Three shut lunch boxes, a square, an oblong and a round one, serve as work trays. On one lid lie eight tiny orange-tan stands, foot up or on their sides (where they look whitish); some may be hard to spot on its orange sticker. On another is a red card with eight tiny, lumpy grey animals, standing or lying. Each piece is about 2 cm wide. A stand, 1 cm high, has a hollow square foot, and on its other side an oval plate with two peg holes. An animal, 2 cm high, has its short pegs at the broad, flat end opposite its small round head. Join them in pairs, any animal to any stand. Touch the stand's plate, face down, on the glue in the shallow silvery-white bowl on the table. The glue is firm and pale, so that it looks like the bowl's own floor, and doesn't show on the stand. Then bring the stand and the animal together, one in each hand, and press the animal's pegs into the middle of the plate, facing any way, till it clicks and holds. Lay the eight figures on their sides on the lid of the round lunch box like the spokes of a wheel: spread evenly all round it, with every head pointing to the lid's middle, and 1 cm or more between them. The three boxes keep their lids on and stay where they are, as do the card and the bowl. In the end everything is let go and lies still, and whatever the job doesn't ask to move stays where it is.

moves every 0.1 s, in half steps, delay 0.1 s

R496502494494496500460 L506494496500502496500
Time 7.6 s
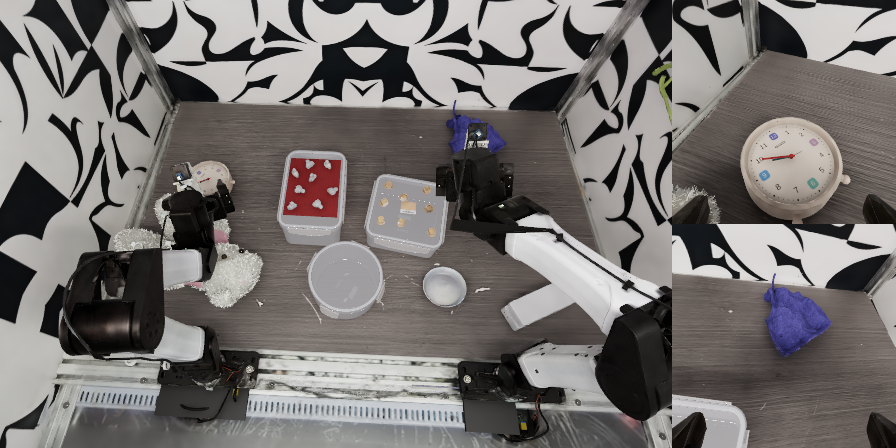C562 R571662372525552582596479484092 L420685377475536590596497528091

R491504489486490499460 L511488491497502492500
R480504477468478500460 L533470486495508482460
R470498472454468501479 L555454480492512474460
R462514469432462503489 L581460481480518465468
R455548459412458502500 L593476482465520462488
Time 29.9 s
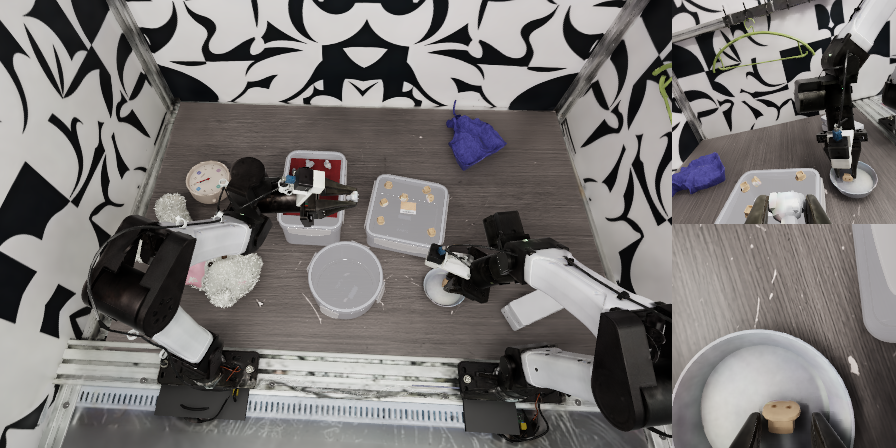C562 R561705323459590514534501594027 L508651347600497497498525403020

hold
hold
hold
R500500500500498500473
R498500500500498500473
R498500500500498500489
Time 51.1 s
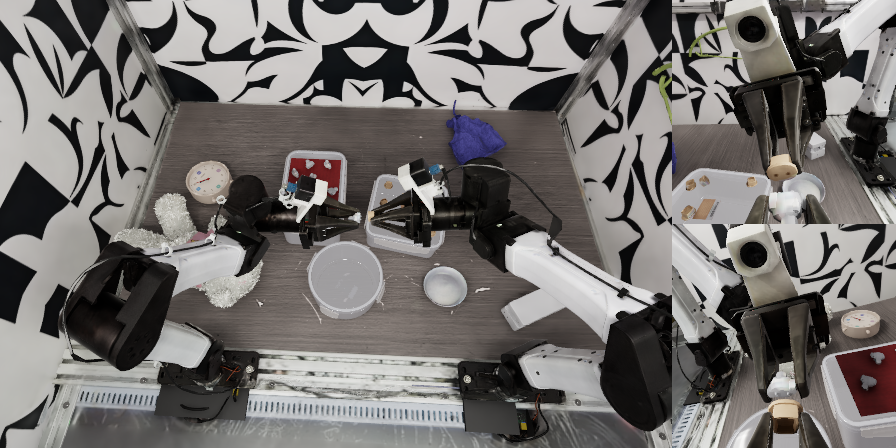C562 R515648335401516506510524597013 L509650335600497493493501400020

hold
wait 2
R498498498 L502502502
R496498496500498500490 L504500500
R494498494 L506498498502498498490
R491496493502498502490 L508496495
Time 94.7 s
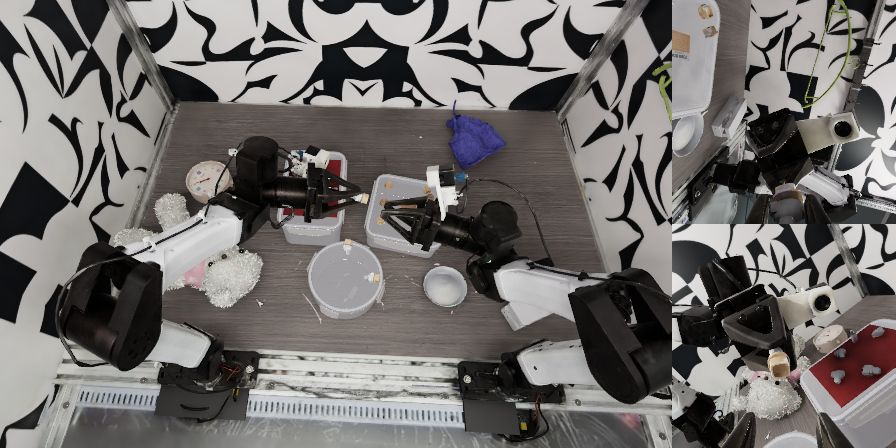C562 R522654343407497537529556578033 L510651348598517506516402510020

R511568519448530469500 L511540487624468526490
R509568519445528464500 L513542485631470533490
R505562518445526460500 L509540491631470537490
R509560515447526453500 L508536495631470543490
R511562509446524447500 L504532498629470547490
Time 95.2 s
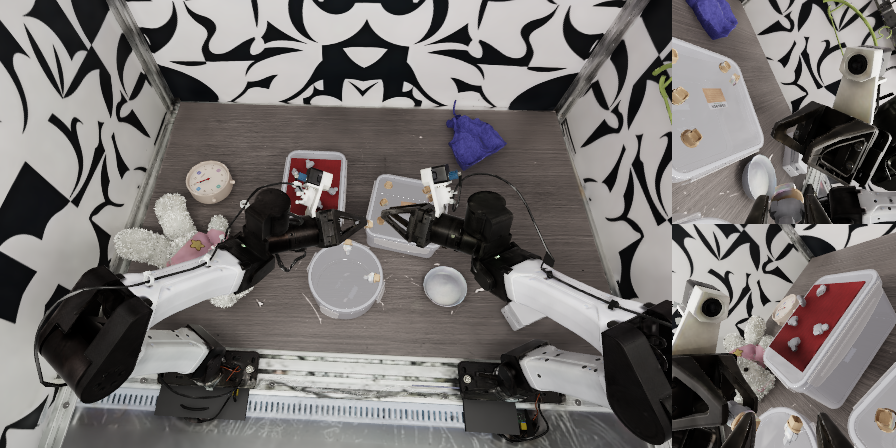C562 R524663346416526548551568552033 L513663339593522531535420451020

R516564503444520442500 L504534494622474552490
R520566501444518436500 L505536492614476554490
R522572497441514430500 L507544489590482550490
R525574488439510426500 L505548488567486546490
R529568484441506422500 L500538498542490533490
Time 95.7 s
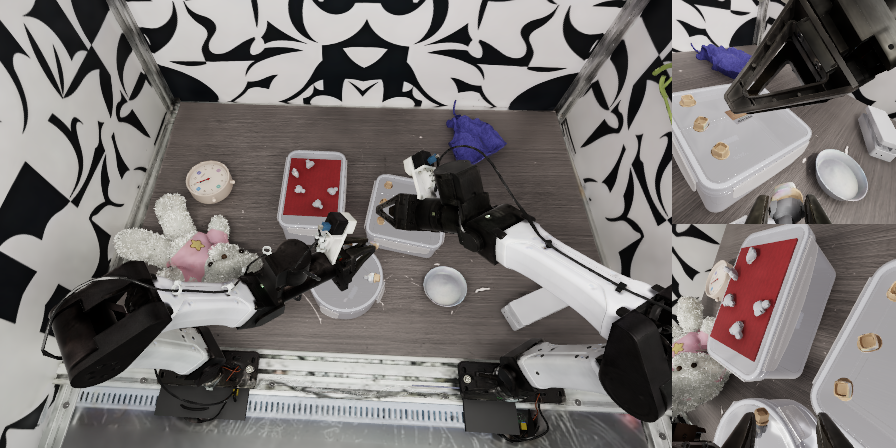C562 R524670351437565542577558525033 L516674332584523550554478419020

R535562482440504418500 L498532504526492522490
R535556480444498416500 L494528506513494515490
R537550479444494414500 L496528502507498512490
R529544484455492425500 L498524498503500510490
R521536489461490434500 L500524498503500508490
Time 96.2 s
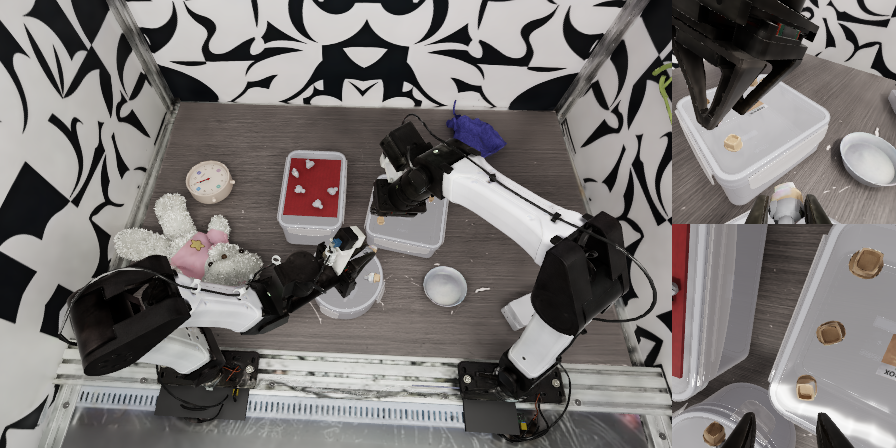C562 R523679356473595518596525512033 L516678332579525556559496419020

R519524483473492454500 L500524498501500508490
R515512483482494469500 L500526498501500508490
R518504477489496479500 L500522496500500506490
R517500481491496485500 L500518496
R511500483493496488500 L500516496
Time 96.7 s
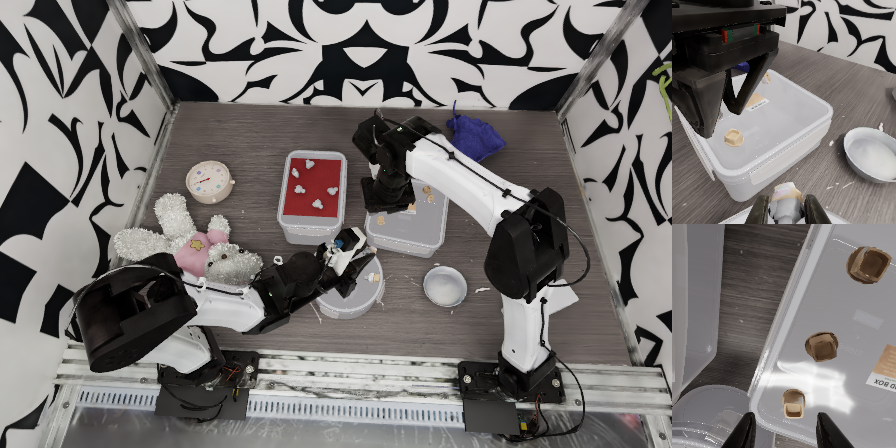C562 R524682357493600506599506513033 L516680332578526556559497419020

R507504485493498490500 L500514496
R505504488493498492500 L500514496
R503504488495498492500 L500516496
R503502490496498494500 L500514496
R503500492 L500508498
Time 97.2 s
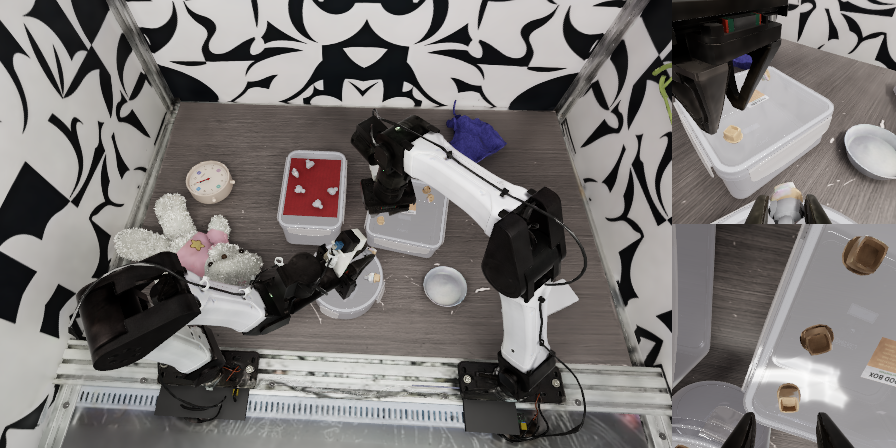C562 R524683356496600504599503514033 L516682332578527556559497419020

R504500496
R502500500
hold
hold
hold
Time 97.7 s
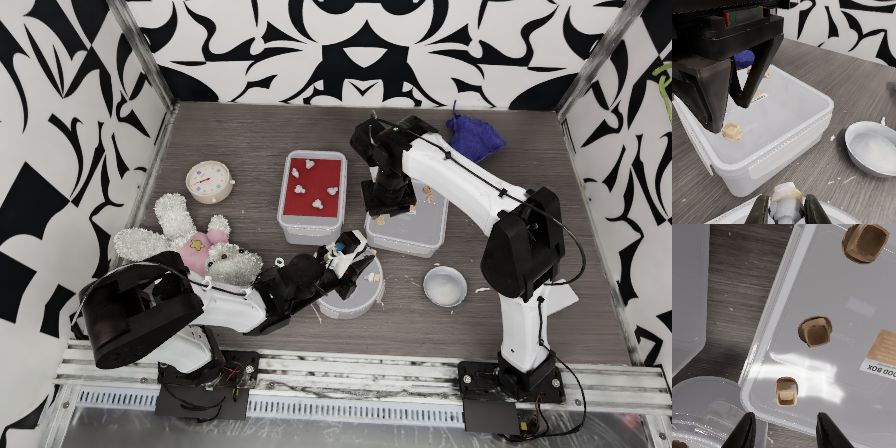C562 R525682355497600503599502514033 L516682332578527556559498419020

R498504502500494500500 L500500500500500500514
R500506502500488500500 L500500500500500500509
R500516500498486498500 L500500500500500500507
R500524500496484496500
R500530500494488496500 L492496495498500502500
R500534500494492494500 L485494489496500504500
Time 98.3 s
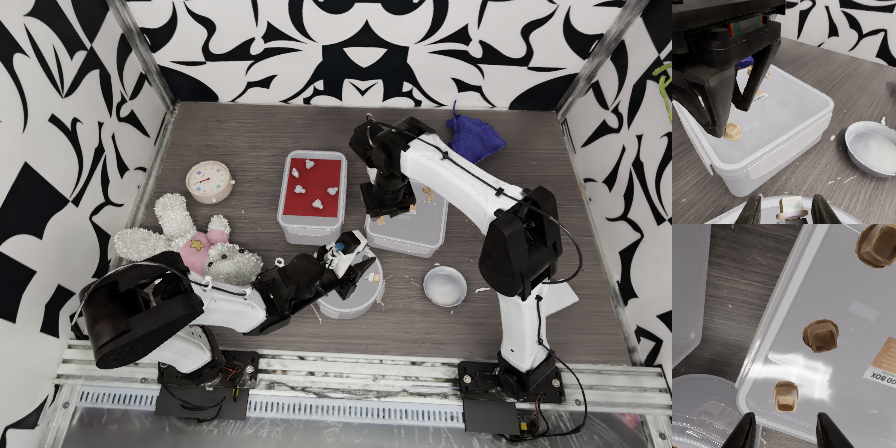C562 R525685355499600501598501520033 L516682332578528556559498419029

R500522500496496498500 L483476487
R498512502 L483460489
R498504502 L489464493498500502500
R498504502 L498474498
R498504502 L504490502
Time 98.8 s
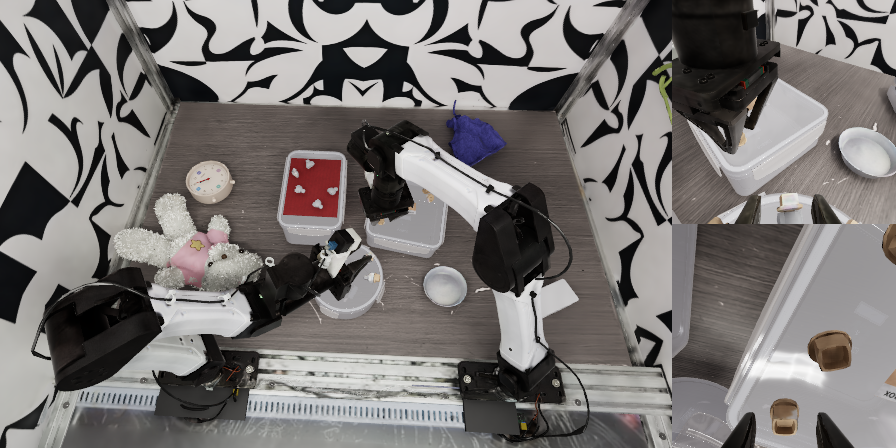C562 R525688355501600499597500523033 L513676330578527556559498419029

R498504502 L506490502
R498504500 L504486502
L504484504
L506480504
L506478504
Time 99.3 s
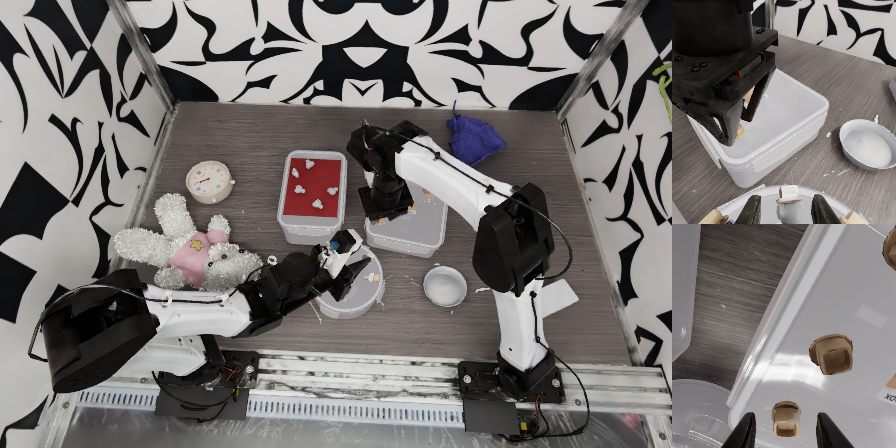C562 R524688355500600499597500523033 L513677330577530556559498419029

R502502498 L506480504
L502486502
hold
hold
hold
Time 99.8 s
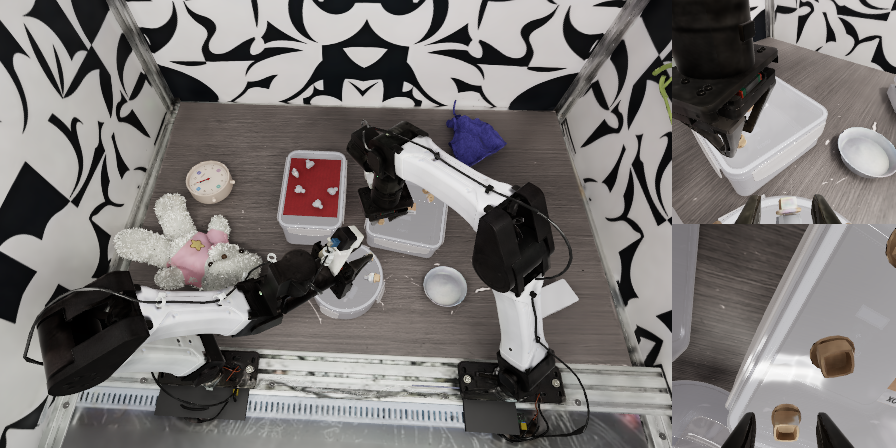C562 R524689355500600499597500523033 L514675330578529556559498419029

hold
hold
hold
R500500498500500498467 L496500504496498498508
R500500498500500498467 L490500507492494499508
R500500500500500498488 L476510526474482506505
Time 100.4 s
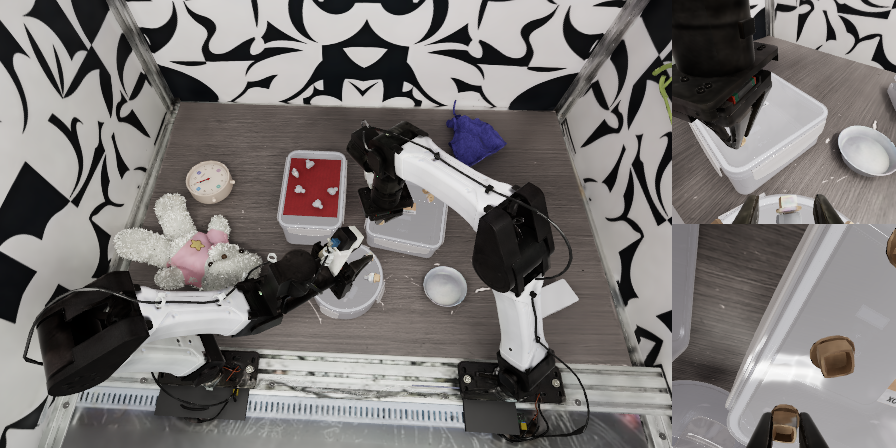C562 R525689355500600499597500523013 L514675330578529556559498419033

R500500500498502500489 L463518545459470511500
R502484498504512504489 L447522570445456516500
R504470498509522507490 L435534581435446520500
R525444480517554515490 L427542579428442525500
R544418463524580524490 L423550575422438527500
